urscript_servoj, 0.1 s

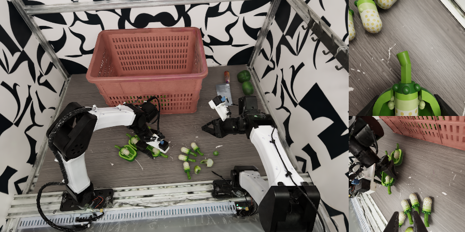R joints -3 51 39 -50 -49 -15, 203 -189 180, 35 73 -58, 53 -67 -52, 19. L joints -41 109 66 -44 28 87, 184 25 32, -33 -35 -88, -77 64 3, 65. Camera -186 -45 841, 57 -3 -82, -7 -100 -2
servoj([-0.0586, 0.8955, 0.6850, -0.8785, -0.8610, -0.2669]) # right
rq_move(204) # right
servoj([-0.7123, 1.9098, 1.1440, -0.7746, 0.4916, 1.5218]) # left
rq_move(77) # left

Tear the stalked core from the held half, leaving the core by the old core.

servoj([0.0014, 0.8986, 0.6859, -0.8325, -0.8407, -0.1855]) # right
rq_move(114) # right
servoj([-0.6691, 1.7608, 1.1634, -0.8280, 0.5041, 1.5128]) # left
rq_move(85) # left
